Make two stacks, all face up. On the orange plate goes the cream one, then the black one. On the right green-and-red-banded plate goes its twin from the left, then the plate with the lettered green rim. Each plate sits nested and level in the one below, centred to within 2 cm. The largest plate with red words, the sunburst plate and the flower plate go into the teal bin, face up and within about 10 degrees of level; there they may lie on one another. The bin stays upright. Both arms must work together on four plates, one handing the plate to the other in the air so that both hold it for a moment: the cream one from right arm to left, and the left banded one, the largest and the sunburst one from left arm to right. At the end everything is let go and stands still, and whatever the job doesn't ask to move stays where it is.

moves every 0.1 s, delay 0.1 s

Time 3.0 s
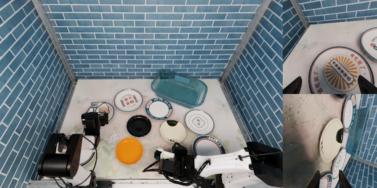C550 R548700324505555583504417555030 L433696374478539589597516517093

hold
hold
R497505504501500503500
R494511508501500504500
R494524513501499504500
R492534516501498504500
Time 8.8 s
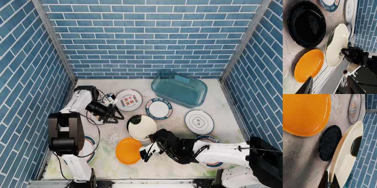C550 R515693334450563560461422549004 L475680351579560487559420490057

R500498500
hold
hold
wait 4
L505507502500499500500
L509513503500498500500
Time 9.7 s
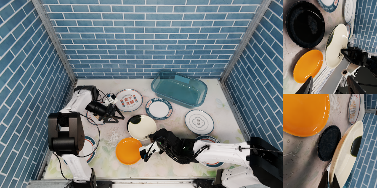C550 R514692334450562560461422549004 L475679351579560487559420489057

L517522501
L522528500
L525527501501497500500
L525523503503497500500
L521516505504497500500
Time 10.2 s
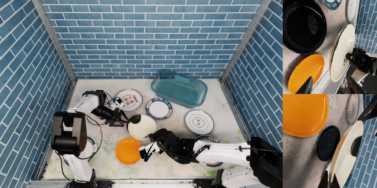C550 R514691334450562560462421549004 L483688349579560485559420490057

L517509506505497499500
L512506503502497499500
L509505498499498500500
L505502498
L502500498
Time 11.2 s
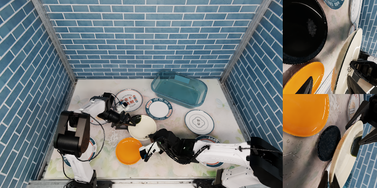C550 R514692334450562560461422549004 L489694349579560485559420491057

L500498500
L500497501
L500497501
L500497500
hold
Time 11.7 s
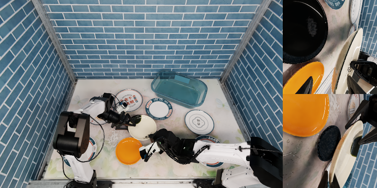C550 R514692334450562560461422549004 L489694349579560486559420492057

hold
hold
hold
L500501500500500500460
L500501500500500500460
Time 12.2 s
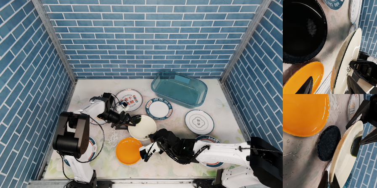C550 R514692334450562560461422549004 L489693349579560486559420491047

L500500500500500500462
L500500500500500500483
L499501501501500501495
L498502501501500501495
L498502501501500501495
L499502501
L499502500
L499502501
L499502501
L499502501
L499502501
L499502501
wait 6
R501503499500500498540 L500500501
R502506498499499497540 L500498501501500500495
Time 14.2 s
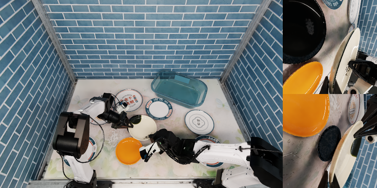C550 R515692334450562560461422549010 L490693348580559487558419492005

R509503492499500496527 L501496500
R517499485498501495500 L504492498498500495495
R526494479498503495500 L505490497498500494496
R534493475497505495500 L506489496498500493496
R552503486497521494500 L498492488498502495496
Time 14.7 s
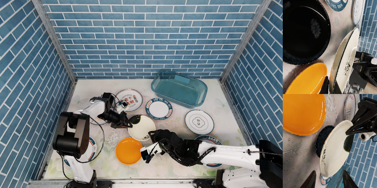C550 R516686331448560561464420547043 L488695350577563488562422489005

R568515497498535493500 L491494480498504496496
R585525511501552490500 L477502461497507499496
R598528520504564489500 L464510447495510502496
R606521524508570488500 L461513440494511503496
R608511524511571487500 L464511442494512502496
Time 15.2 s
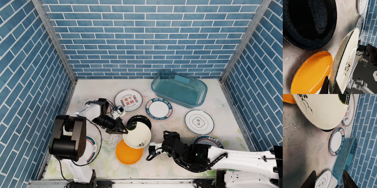C550 R536687332483560578488420558043 L481699340575565483563424485005

R605499522514569487500 L477507462498510500496
R604494519514566485500 L487504481502507498496
R584508514510552488500 L496500493502504497496
R565520510507540491500 L500497495500501496496
R536526505505523498500 L501495496498500496496
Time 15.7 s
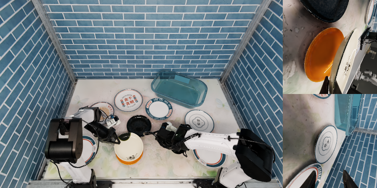C550 R564690344547552571526414545043 L472703330570568477564426477005

R514526505504511503500 L502495496497499496496
R505515502503504503500 L502494496496498497496
R507511498 L502494495496498497496
R511509493497501495500 L502494495496498497496
R515508491495501492500 L502494496496498497496
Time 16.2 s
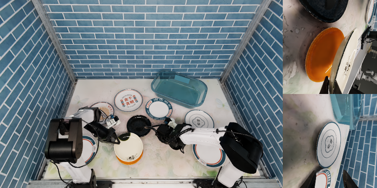C550 R567697349555551566542414531043 L472703330570568478563426475005

R516508490494501491500 L503495497497498497496
R517507489493501491500 L503496498498499497496
R515506490494501491500 L503497499
R512504492495501493500 L502498500
R508502494496501495500
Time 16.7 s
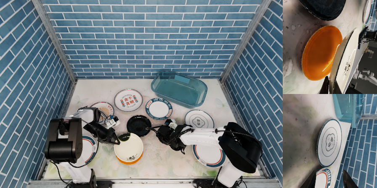C550 R569699347557551565539414533043 L472702329572565477562424478005

R505500497498501497500
R503499498
hold
hold
hold
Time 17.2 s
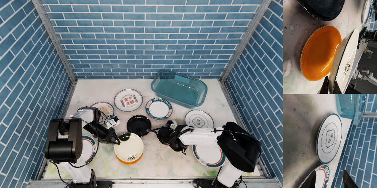C550 R571700346560550563536414535043 L473702329572565477561424478005

R499499501
R499499501
R499499501
R499499501
R499499501
R499499501
R499499501
R499506505501499501486 L500508501499499498496
R499513509502499502486 L501515503499499496496
R503527512502499502492 L501526502498499495496
R507537514 L502533500497499494496
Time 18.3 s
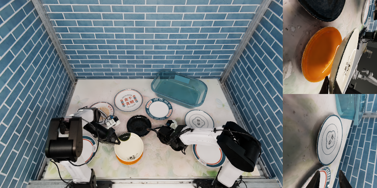C550 R572701347559551563538414534030 L473704329574563476560423479005

R508537516502498501500 L502530500499499496496
R506530518503498502500 L501525501501499497496
R503517521505497503500 L500516504503500499496
R502509522505497503500 L499511504503500501496
R503503522504497503500 L499508502
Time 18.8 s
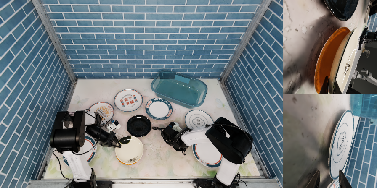C550 R577714351560551562538414534030 L473713329576561476558420481005

R504500521504497503500 L499506501
R508500515501498499500 L499505499
R510500509498498497500 L499505498
R506500505497498497500 L499505498
R502500503498498498500 L499505497
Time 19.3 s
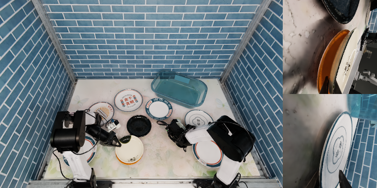C550 R582714356561550562537413533030 L473713330576561477558421479005

R499500502 L499504497
R498500502 L499504497
R498500502 L499503499
R498500502 L499502499
R498500502
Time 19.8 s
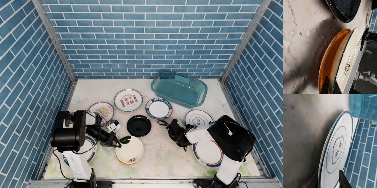C550 R582714357561550562535413535030 L473714329576561477558421479005

hold
hold
hold
hold
hold
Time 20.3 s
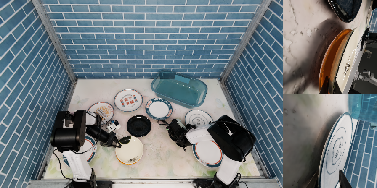C550 R582714357560549563535413535030 L473714329575561476558421480005

hold
hold
R500500499500500501469 L500500500500501501514
R500500499500500501469 L499501500500501501506
R500499500500500500489 L492497500499502502500
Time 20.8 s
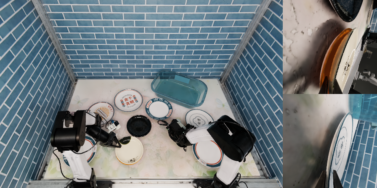C550 R582715357560550563536413535011 L473715329575562476558421480007

R500498501501500500495 L485493502499502503500
R500491496503500500495 L477488503499503503500
R501483491504501499495 L473484505499504502500
R503469480504500498495 L471479504498504501500
R505457473503499497495 L471475502497505500500
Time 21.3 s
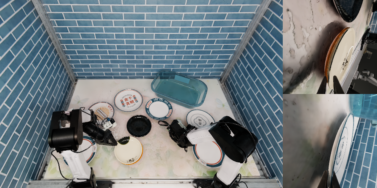C550 R583713355560551562536414535005 L466711332574563477560422482011

R500438475501494498495 L475460505505494497500
R498425480498491498495 L480446509512483494500
R495415496497487499495 L484440516524471494500
R490411509496483500495 L488438523532465495500
R484420526497478500495 L490443526534464497500
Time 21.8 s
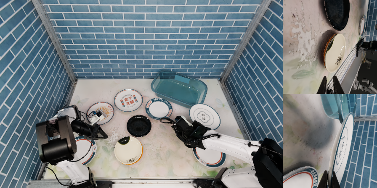C550 R580687350549552570539415535005 L455696336577564501563424483011

R479430538498474501495 L488447532535465500500
R472448553498468499495 L485449534535467507500
R462456566500462499495 L483449534536469513500
R454458579503456499495 L482445530539471521500
R448457587506451499495 L481444526540471529500
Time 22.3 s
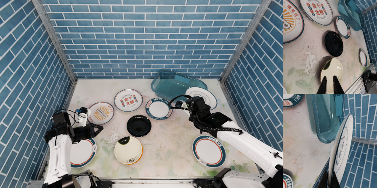C550 R576667365526558577528419551005 L451678340559558557577438483011

R447457589507449499495 L483451519538476538500
R446456588508447499495 L483457514536479544500
R451462584507450499495 L482470509527481545500
R456470580505453499495 L481481505520481544500
R467488571501462498495 L480485503513482545500
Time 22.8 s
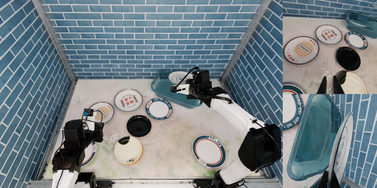C550 R565661398488563577496422563005 L454668339525551582597486479011

R476503563498469498495 L481488500509483546500
R487526545493478496495 L480493494504482547500
R495541533490485495495 L480494489502481547500
R502547512489492494495 L480494483502481546500
R505546499489497494495 L480497479502480545500
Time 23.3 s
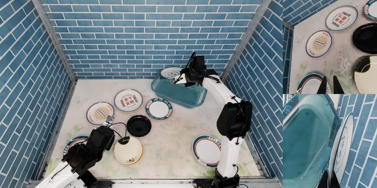C550 R563672421474573563475431568005 L457675334492561579588542477011

R501524496495498497495 L477502474499480541500
R498507501 L476505471498480536500
R496498505503498500495 L474507466494477531500
R495495507504498501495 L475509463491474528500
R495494507504498501495 L479520467489473520500
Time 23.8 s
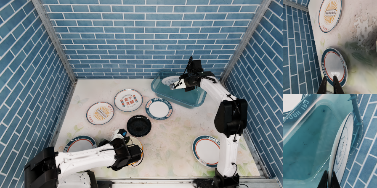C550 R565682418477580555472440575005 L453685323448557563557579477011

R495494507504498501495 L482532471488474513500
R495494507504498501495 L488532479492481504500
R495495506504498502495 L492530484494487498500
R495495506503498502495 L498519492498493496500
R496497504 L501510497501497496500
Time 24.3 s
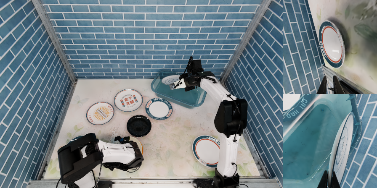C550 R565682419477579556471439574005 L447696312422552535546586476011

R496498502 L501504501
R497498501
R498497501 L499499502
R499496501 L499498502
R500496501 L498498502
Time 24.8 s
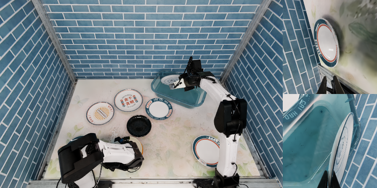C550 R564682420475578557471438573005 L447699311423556532551583478011

R500497501 L499497502
L499497502
L499497502
L499497502
L500498502
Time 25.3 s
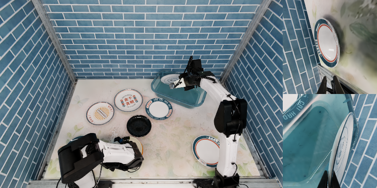C550 R564681420475578557471437572005 L447699311423555533551583479011

L500498501
hold
hold
hold
hold
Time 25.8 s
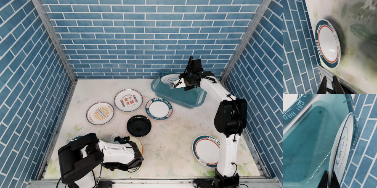C550 R564681420475578557471437572005 L447699311423554534550584479011

hold
hold
hold
R500507499501500500495 L500509503500500499519
R501514499 L499518505500501498519
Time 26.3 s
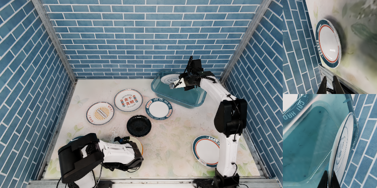C550 R564681420475578558471437572005 L447699311423554533549584479015

R501528499502500500495 L494531508500501498510
R501538498503499500495 L490541510501501497500
R501544499502499500495 L489541512501502496500
R501544501 L492538515502503495500
R500533505503500500495 L495527517504503493500
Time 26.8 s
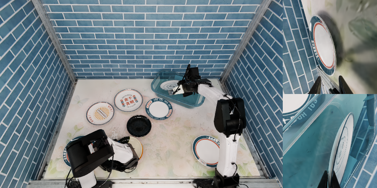C550 R564695418475579556470439573005 L441708312420552531547586477029

R500529504 L496519518505503493500
R501516504502500500495 L494512519505504493500
R501504504503500501495 L493507519506504494500
R501500503503500501495 L491503514503503497500
R501502501 L490501509500502500500
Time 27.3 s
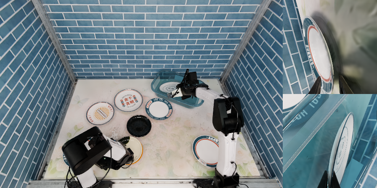C550 R564702420474577558470436571005 L435714316422554532550584479029

R502503499 L494501507
R502505497 L498501506
R502506496 L502501507502502498500
R502506496 L503501506503502497500
R502504497 L503502506503501497500
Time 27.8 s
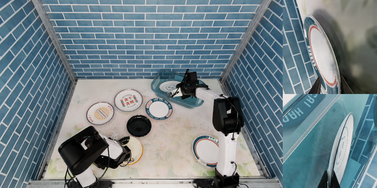C550 R564702421474576560470435570005 L432713316421553531547585477029

R502500499 L503502506503501497500
R502498500 L503502505503501498500
L502501503
L501501502
R499497500
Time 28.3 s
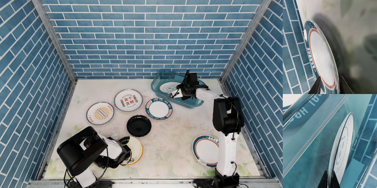C550 R564703420474576559470436570005 L433714318422554533549584478029

R499497500
R499497500
R499497500
R499497500
R500497500
R500501498499500499527 L500499499499500500471
R500503497498500499527 L500499499499500500471
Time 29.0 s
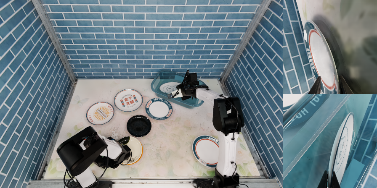C550 R564703420474576559470436570008 L433714318423554534549584479020

R503498490497500499519 L500499499499500500489
R505492483497500499500
R508486475496500499500 L499492499499500502500
R511481470495500498500 L498485500499501503500
R512478470495501498500 L503470504498505503496
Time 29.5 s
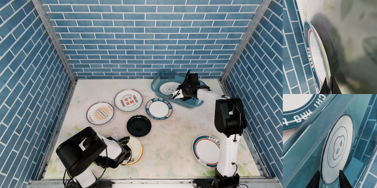C550 R565700417474576559470435570031 L433713318423554534549584479005

R514482467493501498500 L509459508498509502496
R511480469493500498500 L524455519497520500496
R509476473493500499500 L535457526496530500496
R498479460495496500500 L544466530496536500496
R489483446498493501500 L549472533498538498496
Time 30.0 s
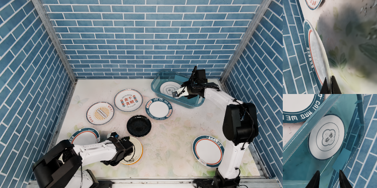C550 R568685410473574562470433568031 L441701323435559547551580469005

R482491427500489502500 L557472533500540497496
R477495421502487503500 L565469533502541494496
R472497421505486504500 L574458531505544491496
R473497423506486505500 L580450529507545489496
R474496424506487506500 L585440524511546486496
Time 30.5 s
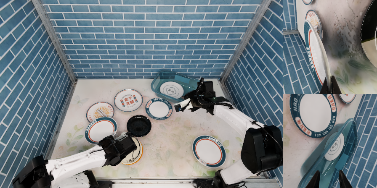C550 R562679381463569561465428560031 L459692332467564570533577445005

R475496426505488507500 L589432520513547484496
R476498425504489507500 L589424518515548483496
R478502424501490507500 L588416517517549482496
R481503426501492506500 L585415515521552483496
R484504429500494505500 L582414513526555484496
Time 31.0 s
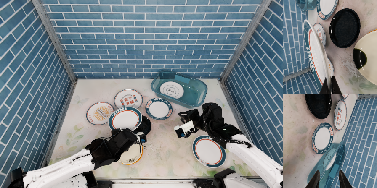C550 R553673350445555562463417541031 L484676336515561578507578437005

R487506437499495503500 L573425510530556487496
R491507447498496502500 L568432506535558488496
R496509465496499500500 L559447504537556489496
R499511477496500499500 L551462501537554491496
R503516492494503497500 L539481498530546494496
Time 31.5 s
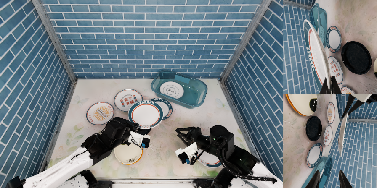C550 R545665326429540558468408524031 L499668339555551567479585453005

R505519498494504496500 L529493496523539495496
R505519502493505495500 L517503492514528498496
R505519502493505495500 L508512491506519500496
R504517502494504495500 L509497495506513497496
R504517501494504495500 L512485499507510494496
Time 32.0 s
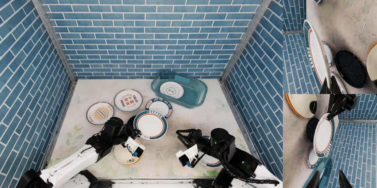C550 R545665324428539558470408524031 L501685336569556545455583467005

R503516501495503495500 L515475503509508491496
R502513501496502496500 L517471504510507490496
R502508501497501498500 L517471505509507489496
R501503500 L516471505509507489496
L516471505509506489496
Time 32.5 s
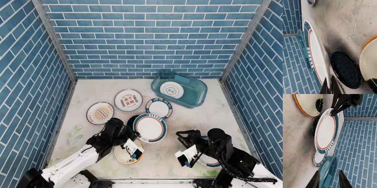C550 R545669324432545558466411530031 L500687335570558543452582468005

L514472507509504490496
L511475508509503492496
L508479507507501494496
R499498499 L506483507506501495496
L504487506505500497496
